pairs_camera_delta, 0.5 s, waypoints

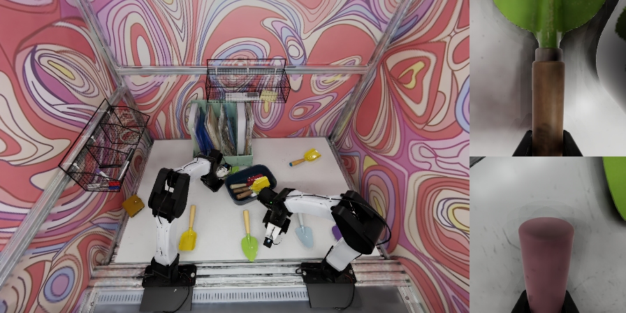R 167 327 849, -6 74 67, -88 -35 31, 21. L -99 161 981, 8 56 83, 76 50 -41, 21. Camera 880, 0 -64 -77

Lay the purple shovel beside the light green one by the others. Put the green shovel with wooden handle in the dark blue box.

R: position x=+14 y=-60 z=-32 rotation rx=+0.5 ry=+11.7 rz=+12.4 grip=-21 | L: position x=-34 y=-39 z=-61 rotation rx=-0.2 ry=+0.1 rz=-0.1 grip=-21
